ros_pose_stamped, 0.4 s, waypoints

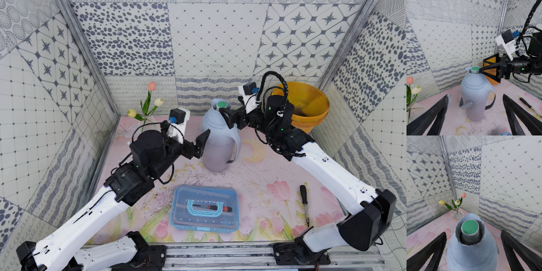R 401 -40 401, 77 63 -14, 63 -77 0, 86. L 277 90 423, 83 -55 -8, -55 -84 -1, 86. Camera -133 69 885, 63 -1 -77, -1 -100 0
right_pose: {position: {x: 0.4010, y: -0.0404, z: 0.4015}, orientation: {x: -0.712, y: -0.253, z: -0.617, w: 0.222}}
right_gripper: {position: 0.0857}
left_pose: {position: {x: 0.2774, y: 0.0897, z: 0.4233}, orientation: {x: 0.704, y: -0.213, z: 0.650, w: 0.192}}
left_gripper: {position: 0.0865}

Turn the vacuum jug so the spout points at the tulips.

right_pose: {position: {x: 0.4066, y: -0.0249, z: 0.3999}, orientation: {x: -0.710, y: -0.257, z: -0.615, w: 0.225}}
right_gripper: {position: 0.0872}
left_gripper: {position: 0.0872}
